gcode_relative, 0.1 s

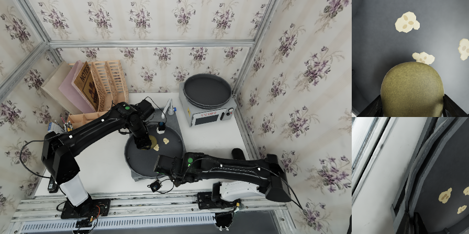R 105 -84 129, 35 21 -91, 77 49 41, 5. L 251 29 154, 3 -20 -98, -97 -24 2, 68. Camera -151 -71 844, 62 -6 -78, -7 -100 2

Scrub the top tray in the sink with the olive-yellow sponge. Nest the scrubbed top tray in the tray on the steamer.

T1 G91 G1 X0.0 Y0.0 Z0.0 A0.0 B0.0 C0.0 S0.0
T2 G91 G1 X-0.6 Y0.6 Z-8.0 A0.0 B0.0 C0.0 S27.4
